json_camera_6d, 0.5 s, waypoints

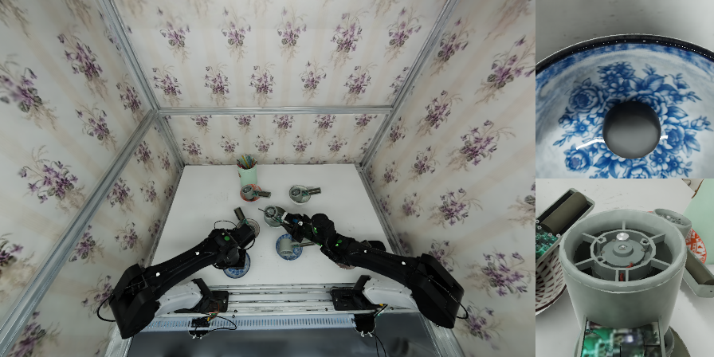R 74 176 800, -72 -22 66, 50 -83 26, 36. L -135 341 778, -2 60 80, 100 5 -1, 48. Camera 896, 1 -65 -76
{"right": {"position": [0.074, 0.176, 0.800], "rotation": [-0.489, -0.518, -0.702, 0.498, -0.826, 0.263], "gripper": 0.036}, "left": {"position": [-0.135, 0.341, 0.778], "rotation": [0.045, -0.802, 0.596, 0.999, 0.049, -0.009], "gripper": 0.048}}

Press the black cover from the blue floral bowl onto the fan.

{"right": {"position": [0.075, 0.178, 0.802], "rotation": [-0.494, -0.520, -0.697, 0.496, -0.827, 0.265], "gripper": 0.000}, "left": {"position": [-0.129, 0.361, 0.814], "rotation": [0.046, -0.808, 0.587, 0.999, 0.043, -0.020], "gripper": 0.047}}
